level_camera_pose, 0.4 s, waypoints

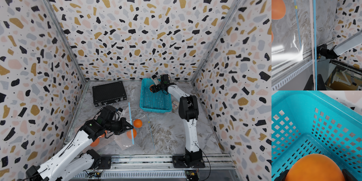R 186 802 703, -42 71 56, 81 2 58, 71. L -11 656 254, 83 55 12, 54 -84 8, 3. Camera 882, 2 77 64, 100 -2 0
R547700426458571556581502558071 L497664314583555512554416508003

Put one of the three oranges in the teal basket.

R546710426461573557583501555063 L497664314583555512554416508000
